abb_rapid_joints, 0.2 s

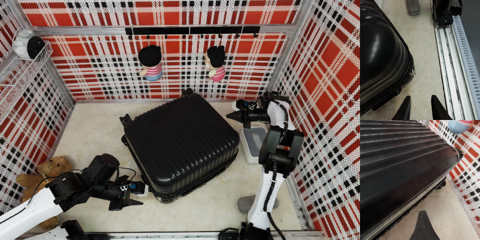R joints -17 128 113 -71 -66 -105, 472 -290 189, 30 86 -41, 94 -20 27, 0. L joints -46 52 42 -43 28 40, 114 72 182, 2 -70 -71, -100 5 -8, 27. Camera -122 -67 885, 64 0 -77, -1 -100 -1
T_ROB_R: MoveAbsJ [-17.3,128.1,112.5,-71.5,-66.2,-104.5], vmax, fine, tool0;
T_ROB_R: g_MoveTo 0.0;
T_ROB_L: MoveAbsJ [-45.8,52.2,42.0,-43.0,28.3,39.7], vmax, fine, tool0;
T_ROB_L: g_MoveTo 26.9;

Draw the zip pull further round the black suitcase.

T_ROB_R: MoveAbsJ [-22.0,120.0,103.3,-67.0,-58.4,-101.7], vmax, fine, tool0;
T_ROB_L: MoveAbsJ [-55.1,51.3,39.6,-43.5,12.7,32.6], vmax, fine, tool0;
T_ROB_L: g_MoveTo 27.0;
